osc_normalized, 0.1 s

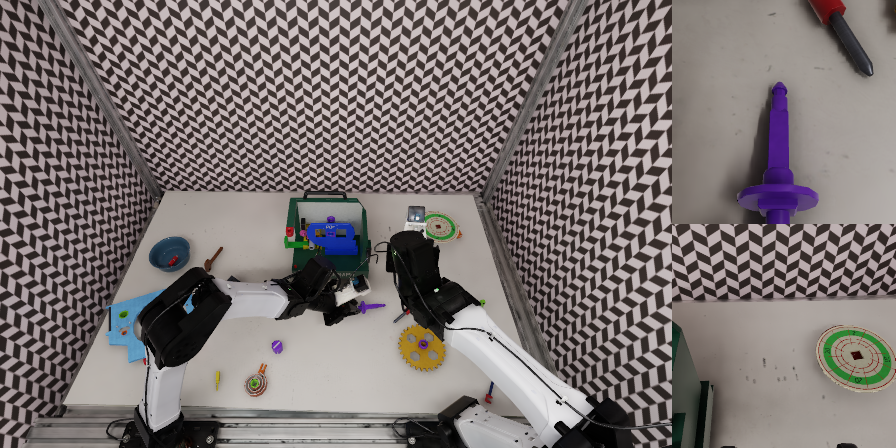R 349 -217 264, 91 -14 -38, -12 -99 7, 38. L 297 -101 35, 16 -73 -66, -98 -22 0, 20. Camera -109 -52 870, 64 0 -77, 0 -100 0

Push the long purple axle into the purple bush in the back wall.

[0.000, 0.000, 0.000, 0.000, 0.000, 0.000, 0.19, 0.000, 0.000, 0.000, 0.000, 0.000, 0.000, 0.58]
